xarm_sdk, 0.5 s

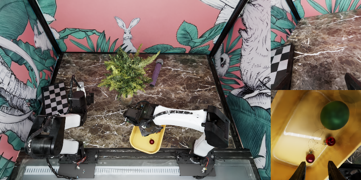R 117 -69 92, 12 -16 -98, 31 -93 19, 39. L 344 335 81, 86 27 -43, 19 -96 -22, 94. Camera -162 28 924, 53 -2 -85, 0 -100 2
right.set_servo_cartesian([117.2, -68.8, 91.7, 169.0, -3.7, 18.8])
right.set_gripper_position(353)
left.set_servo_cartesian([344.4, 335.2, 81.5, -152.9, -61.2, -13.1])
left.set_gripper_position(850)

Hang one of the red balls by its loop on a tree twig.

right.set_servo_cartesian([90.4, -66.2, 90.5, 167.6, 5.0, 18.4])
right.set_gripper_position(348)
